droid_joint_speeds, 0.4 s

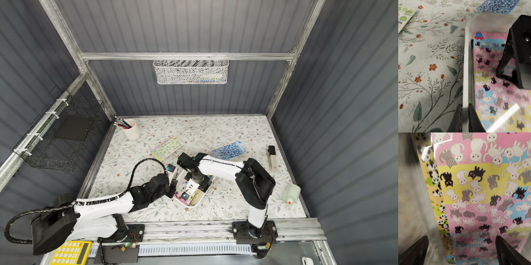R joints 52 104 71 -55 3 -92, 207 -50 47, 5 0 -100, 59 81 3, 83. L joints -55 70 24 4 -13 -19, 215 68 66, 60 -46 -65, -53 -84 10, 6. Camera -126 -47 876, 64 -1 -77, -2 -100 0

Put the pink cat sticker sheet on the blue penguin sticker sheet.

[-0.03, -0.15, -0.17, 0.23, -0.02, 0.10, 0.09, 0.00, 0.00, 0.00, 0.00, 0.00, 0.00, 1.00]
